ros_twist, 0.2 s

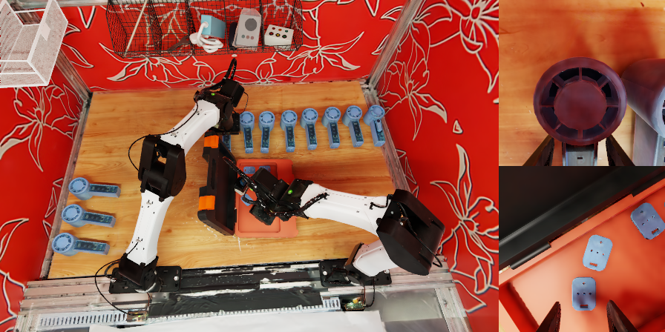R 192 -30 51, 22 34 -92, 84 -54 0, 42. L 486 72 49, 31 0 -95, 1 -100 0, 49. Camera -103 5 888, 47 -1 -88, -3 -100 0

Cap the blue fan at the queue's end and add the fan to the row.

right_twist: {linear: {x: 0.000, y: 0.000, z: 0.000}, angular: {x: 0.00, y: 0.00, z: 0.00}}
right_gripper: {position: 0.042}
left_twist: {linear: {x: -0.003, y: 0.103, z: 0.114}, angular: {x: -0.16, y: 0.05, z: 0.37}}
left_gripper: {position: 0.050}
